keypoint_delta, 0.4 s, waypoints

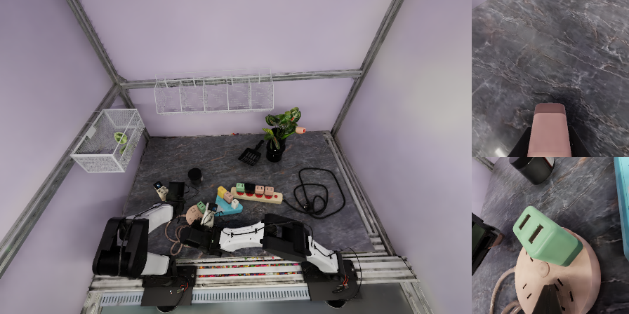R -190 834 313, -39 56 73, 81 59 -3, 0. L -342 841 405, -47 74 49, 72 0 69, 27. Camera 876, -3 78 62, 100 3 0

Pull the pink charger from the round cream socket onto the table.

R503507499500506496508509496 L500503500477496483515496520
